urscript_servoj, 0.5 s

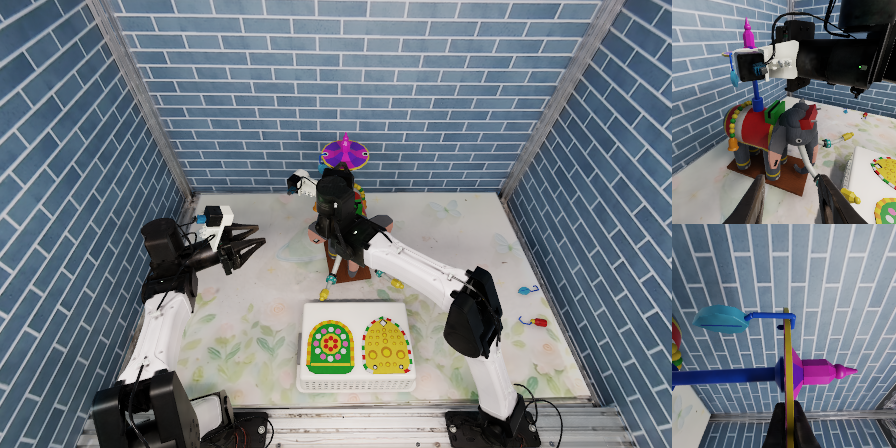R joints 50 123 115 9 58 -91, 489 35 360, 99 -17 0, 0 0 100, 4. L joints 16 70 48 10 75 12, 327 227 302, 49 -87 -6, -87 -49 0, 39. Camera -123 63 882, 64 -2 -77, -1 -100 1
servoj([0.8656, 2.1489, 1.9992, 0.1546, 1.0096, -1.5830]) # right
rq_move(244) # right
servoj([0.2744, 1.2287, 0.8383, 0.1720, 1.3161, 0.2066]) # left
rq_move(148) # left

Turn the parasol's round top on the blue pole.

servoj([0.8690, 2.1469, 1.9934, 0.1621, 1.0338, -1.5836]) # right
rq_move(252) # right
rq_move(146) # left
